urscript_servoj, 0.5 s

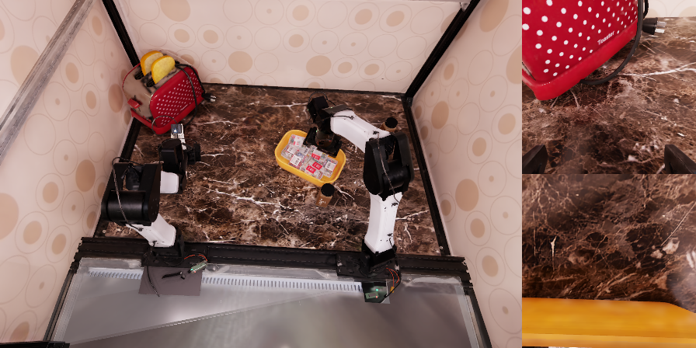R joints 27 119 91 -53 11 46, 407 -169 45, 21 -11 -97, -42 -91 1, 73. L joints 1 90 22 41 -8 3, 381 339 69, 88 17 -44, 14 -99 -10, 89. Camera -185 45 917, 48 0 -88, 5 -100 2
servoj([0.4747, 2.0728, 1.5827, -0.9246, 0.1873, 0.8019]) # right
rq_move(44) # right
servoj([0.0127, 1.5685, 0.3922, 0.7104, -0.1385, 0.0499]) # left
rq_move(0) # left

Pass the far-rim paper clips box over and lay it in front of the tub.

servoj([0.4809, 2.0695, 1.5855, -0.9251, 0.1907, 0.8174]) # right
rq_move(46) # right
